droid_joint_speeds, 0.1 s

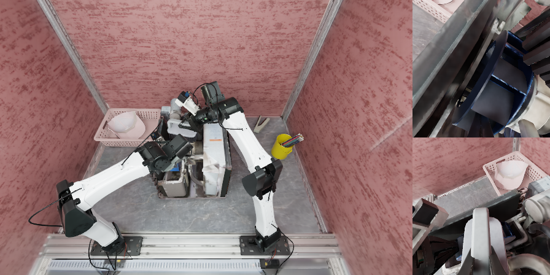R joints 28 118 137 -65 -43 -19, 381 32 334, 13 83 -55, 92 -30 -24, 15. L joints -51 92 89 -63 -34 -78, 300 80 227, 64 9 -77, 46 -85 28, 0. Camera -121 -68 885, 62 0 -79, 0 -100 0

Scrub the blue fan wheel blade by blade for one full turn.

[0.00, 0.00, 0.00, 0.00, 0.00, 0.00, 1.00, -0.01, -0.01, 0.00, -0.01, 0.00, -0.01, 1.00]
